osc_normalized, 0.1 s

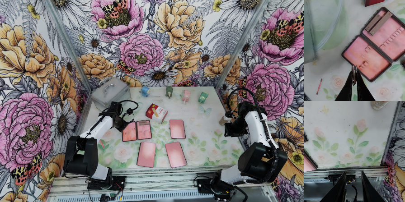R 242 -394 154, -1 0 -100, 0 -100 0, 33. L 324 256 82, 34 -14 -93, -62 -77 -12, 10. Camera -130 66 885, 64 0 -76, 3 -100 2

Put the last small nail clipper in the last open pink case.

[0.000, 0.000, 0.000, 0.000, 0.000, 0.000, 0.32, -0.010, -0.196, -0.002, -0.039, -0.011, -0.025, 0.91]
